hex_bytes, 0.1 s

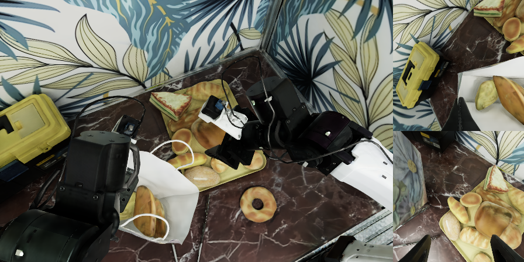R 40 511 243, -65 71 28, 38 -1 92, 72. L -178 445 154, -30 74 61, 84 51 -20, 2. Camera 774, -1 89 46, 100 1 0

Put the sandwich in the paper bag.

78E8D58DD77A7A77483FD7A47C47EB7EC7EF7CBFFF
